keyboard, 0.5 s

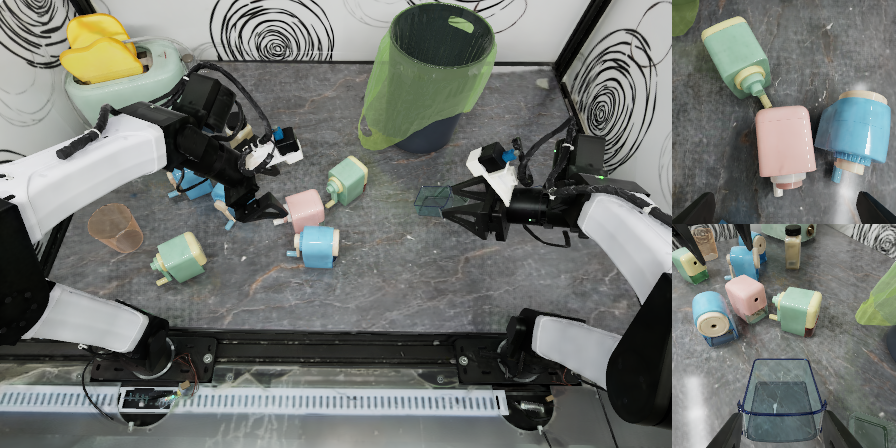R 200 564 361, -82 45 35, 43 7 90, 53. L -105 577 392, 60 79 11, 22 -3 -98, 92. Camera 703, 0 87 49, 100 0 0

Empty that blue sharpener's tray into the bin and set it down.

R> f29 s4 i1 x4
